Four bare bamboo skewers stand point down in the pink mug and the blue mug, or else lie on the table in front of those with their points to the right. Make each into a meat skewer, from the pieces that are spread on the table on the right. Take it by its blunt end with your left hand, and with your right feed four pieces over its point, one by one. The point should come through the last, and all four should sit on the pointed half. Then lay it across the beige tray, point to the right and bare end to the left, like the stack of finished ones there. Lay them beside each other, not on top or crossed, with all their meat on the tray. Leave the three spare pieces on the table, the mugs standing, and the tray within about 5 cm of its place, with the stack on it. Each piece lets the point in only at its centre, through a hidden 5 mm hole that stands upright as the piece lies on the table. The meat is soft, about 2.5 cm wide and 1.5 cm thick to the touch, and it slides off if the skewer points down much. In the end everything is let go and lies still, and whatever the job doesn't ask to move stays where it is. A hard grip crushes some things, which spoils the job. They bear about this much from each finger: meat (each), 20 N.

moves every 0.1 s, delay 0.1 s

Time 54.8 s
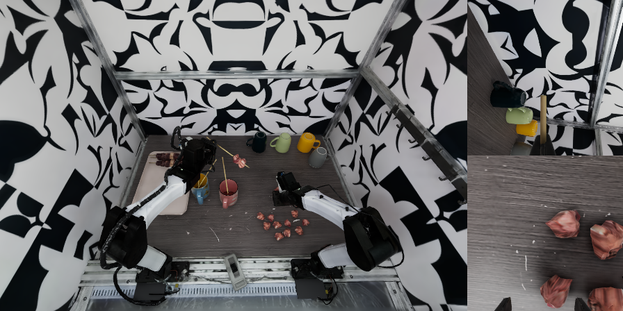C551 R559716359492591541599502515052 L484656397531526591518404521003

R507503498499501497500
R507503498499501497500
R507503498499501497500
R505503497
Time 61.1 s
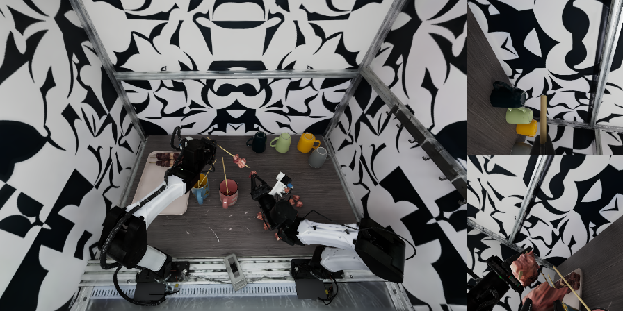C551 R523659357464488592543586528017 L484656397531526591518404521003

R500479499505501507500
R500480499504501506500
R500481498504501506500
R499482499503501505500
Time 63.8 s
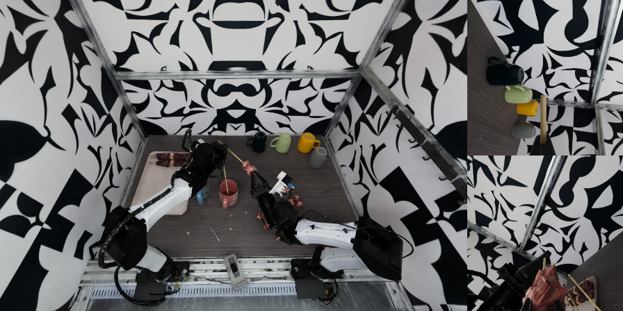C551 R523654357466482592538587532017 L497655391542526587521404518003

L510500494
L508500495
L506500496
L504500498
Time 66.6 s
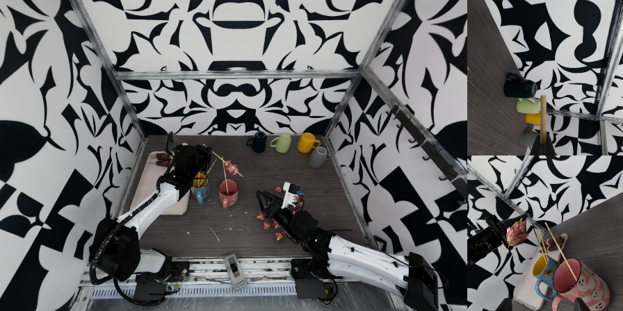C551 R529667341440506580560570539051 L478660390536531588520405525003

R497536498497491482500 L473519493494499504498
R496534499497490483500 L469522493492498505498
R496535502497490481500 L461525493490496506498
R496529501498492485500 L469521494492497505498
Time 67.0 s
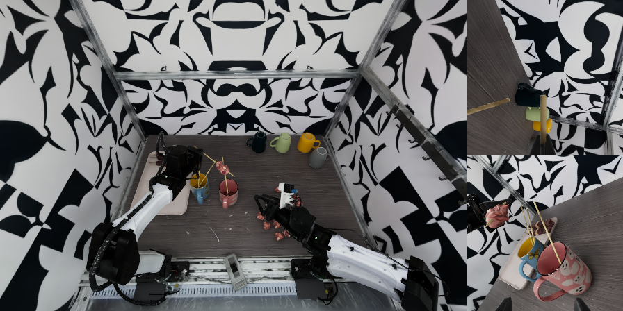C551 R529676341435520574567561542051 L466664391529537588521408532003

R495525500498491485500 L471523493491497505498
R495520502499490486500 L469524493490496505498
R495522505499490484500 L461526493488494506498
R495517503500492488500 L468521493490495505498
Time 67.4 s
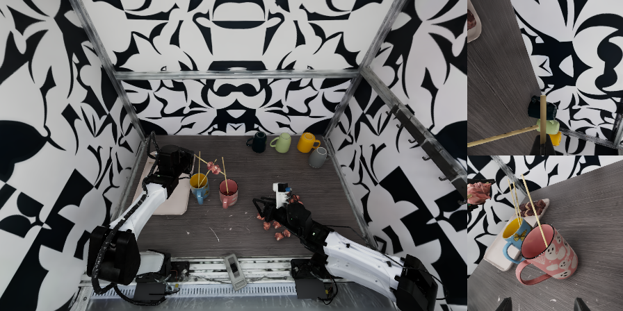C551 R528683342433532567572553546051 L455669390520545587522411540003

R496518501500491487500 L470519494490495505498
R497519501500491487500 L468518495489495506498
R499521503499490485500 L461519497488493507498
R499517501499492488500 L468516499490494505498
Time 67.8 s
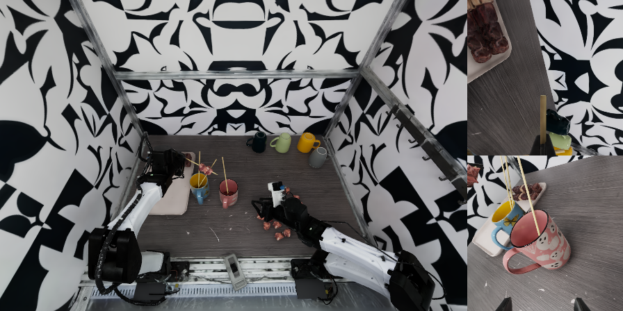C551 R527688343432540562573546550051 L446672389513552584522415548003

R500518499499491487500 L470522498489494506498
R501520498499490486500 L467526497487493506498
R502525500499490484500 L459527498486491507498
R502521499499492487500 L465522498489492506498
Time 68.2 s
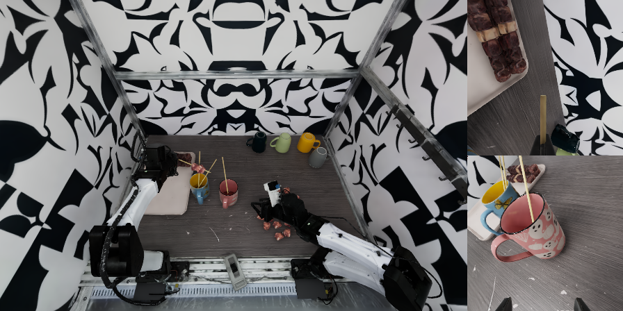C551 R528693343433550555574538556051 L434676390502560580521422559003

R503521497499492487500 L466523498488493506498
R504521497499491486500 L465524498487492506498
R505524498498490484500 L458526499486491507498
R505520498498492487500 L466523496488492506498
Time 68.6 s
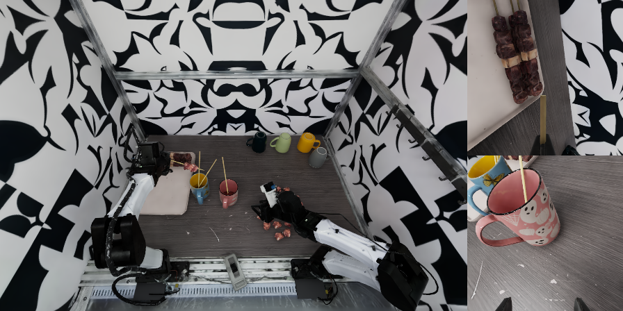C551 R529698343436559549574530561051 L423681391492567574519428567003

R506521496498491487500 L467525495488493506498
R506522495498491486500 L465526497487492506498
R507525495497490483500 L458529499486490506498
R506520495498492487500 L466525497488492505498
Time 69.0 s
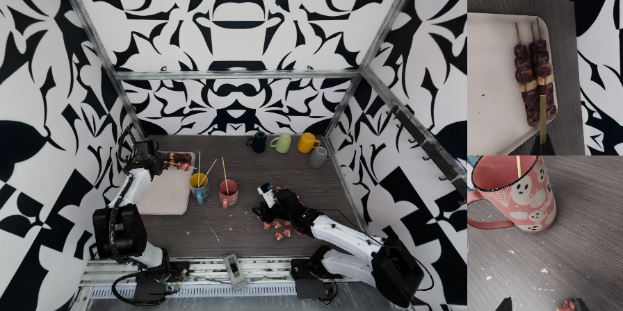C551 R530702342439566543572523565051 L415685392484572568516434573003

R507520495498491486500 L469527496487492505498
R508521494497490484500 L468528498487492505498
R508521495496490483500 L466530500487492505498
R510523494496488480500 L469538502485490506498
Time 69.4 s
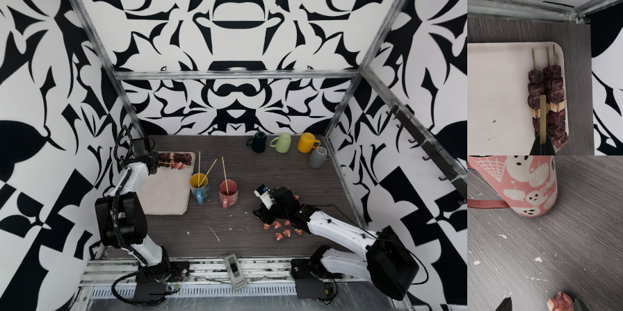C551 R530707341445575536568515572051 L403691395474576559511442580003

R512525492496487477500 L476543505484490506498
R514526492495486475500 L485544508486490506498
R515525491495486474500 L491544506487490505498
R514524490496489479500 L496540503489492504498
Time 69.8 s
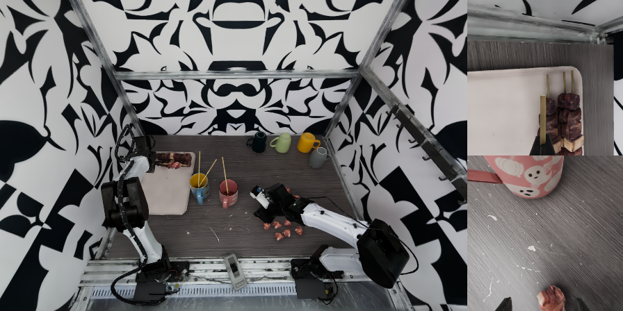C551 R532710341454584529562507578051 L398701399466580549508450587003

R514523489497492484500 L496535502491493503498
R514520490497495488500 L495532499493494502498
R511516491497497491500 L495530498494495502498
R509514492497498493500 L496523497495496502498
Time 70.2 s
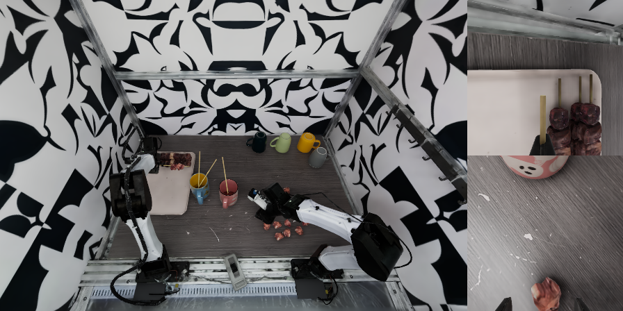C551 R533713340462589525557501582051 L397711402461582542504456590003

R508513493497498494500 L498521497496498501498
R508513493497498494500 L498519497497498501498
R508513493497499494500 L498518496497498501498
R507511494497499495500 L498521494496498501498
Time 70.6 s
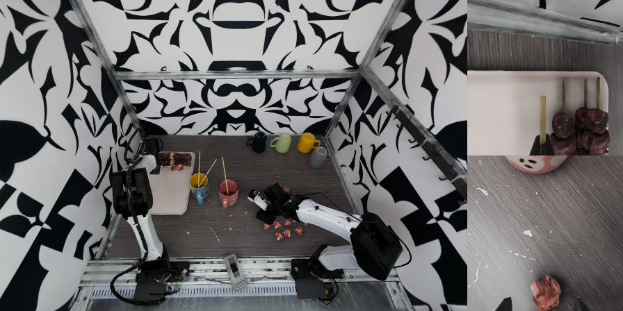C551 R534714340464590524556500583051 L397713403460581542503455589003

R505508495498499497500 L499523492495499500498
R503505496 L499524491494499500498
R502504497 L499526490494499500498
R502504497 L499528489494499500498
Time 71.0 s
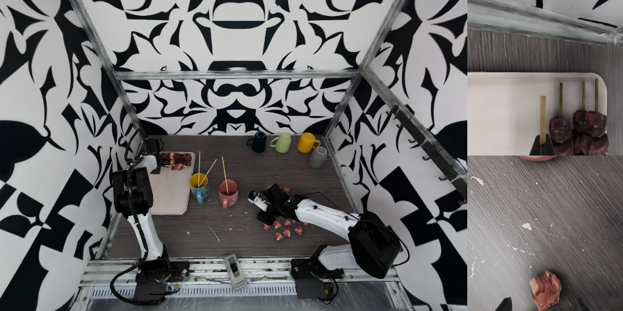C551 R535715339466591523555500583051 L397714404460581543503454589003

R502503497 L500526488494499500498
R501502498 L500524487493499500498
L500522486493499500498
L500521486493499500498
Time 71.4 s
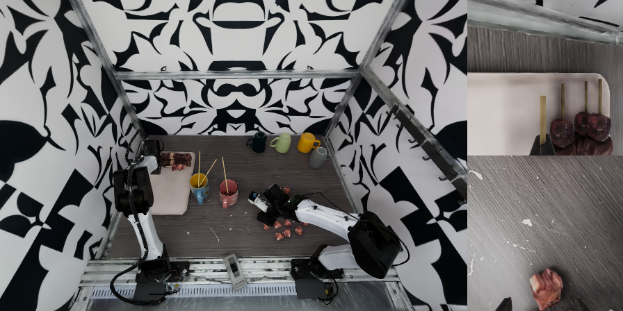C551 R535716338466591522555500583051 L397716405460581544503454589003

L500521486493499500498
L500521486493499500498
L500519487493499500498
L500512491495499500498
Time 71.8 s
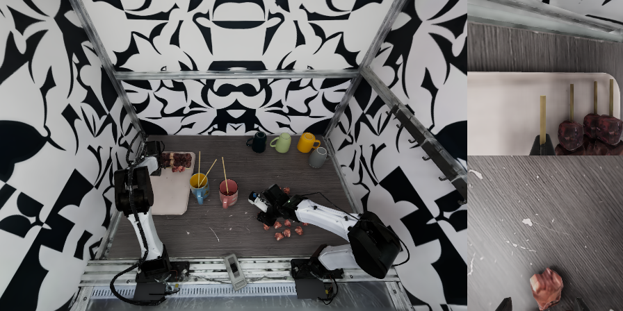C551 R535716338466591522555500583051 L397719403460582541503456590003

L500505494
L500501496
L500501497
L500500498
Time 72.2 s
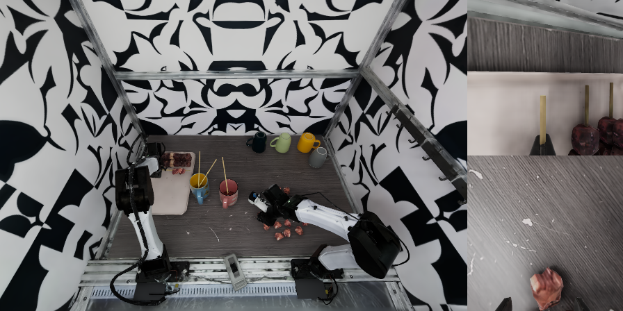C551 R535716338466591522555500583051 L397721402459583539503459591003

hold
hold
hold
hold
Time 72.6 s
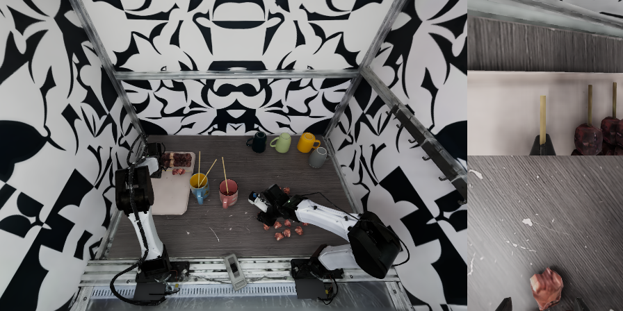C551 R535716338466591522555500583051 L397721401459583538503460591003

L500499501501500500530
L500499501501500500530
L503491498501500500520
L506484494
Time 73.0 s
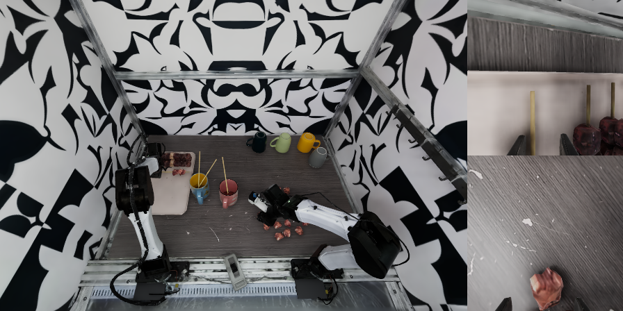C551 R535716338466591522555500583051 L397721402459583538503459591031

L512474489500501500500
L516463487501502501500
L518455488504506506500
L518454489507510510500
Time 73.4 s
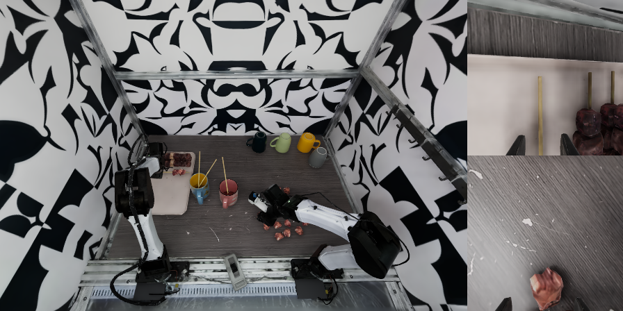C551 R535716338466591522555500583051 L401717399460583538504460592032

L519458488507515514500
L519460492509518517500
L520458497511519519500
L521456499513520520500
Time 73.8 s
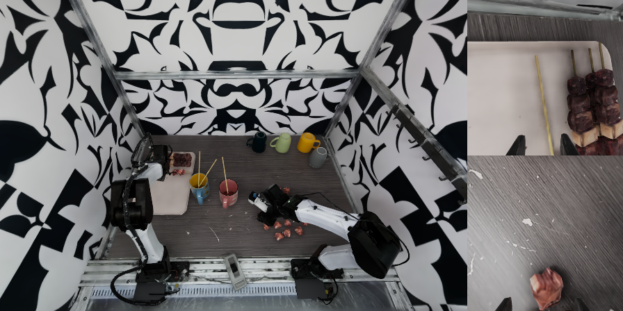C551 R535716338466591522555500583051 L408708392457578546521459589032

L522456501514520520500
L522456501515520520500
L524457502515520520500
L525458502515520520500
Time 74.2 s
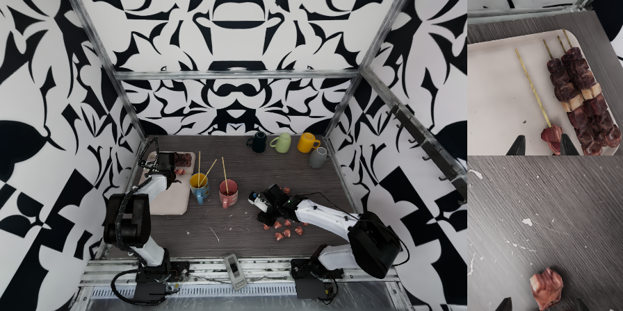C551 R535716338466591522555500583051 L418700387457565563549458577032

L527458502515521520500
L528458501515520520500
L530459500516520519500
L531460499516520519500
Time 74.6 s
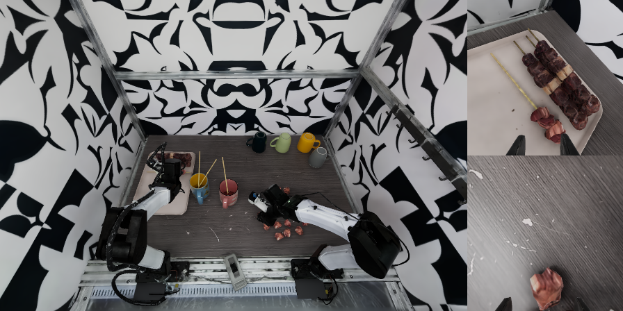C551 R535716338466591522555500583051 L427695385462554575569462562032

L531462498516520519500
L532462498516520519500
L534462497517520519500
L535463497517520518500
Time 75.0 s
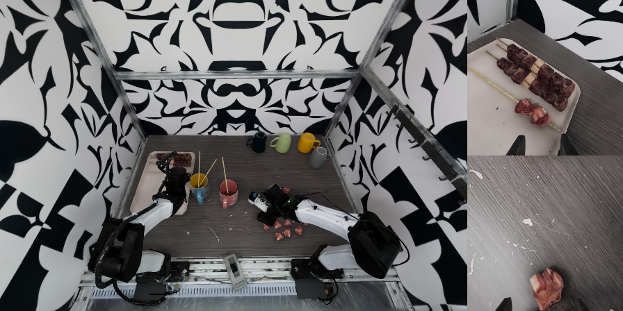C551 R535716338466591522555500583051 L439690381473540587588473540032

L535465496517520518500
L536466495517520517500
L538468494517521517500
L540468493518522516500
